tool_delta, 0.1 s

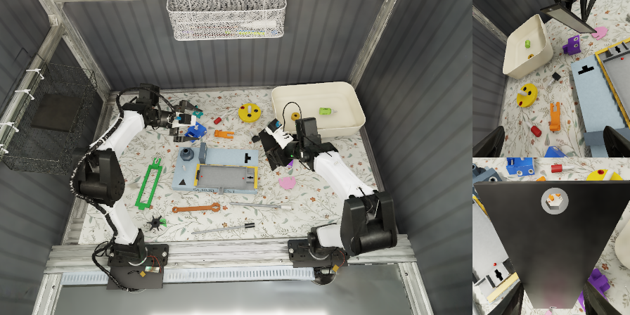R 113 820 508, -52 70 48, 71 4 71, 59. L -157 759 577, 88 46 14, -13 50 -85, 92. Camera 959, -2 86 50, 100 3 0

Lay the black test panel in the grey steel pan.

R570476499508535477460 L500500500500500500501
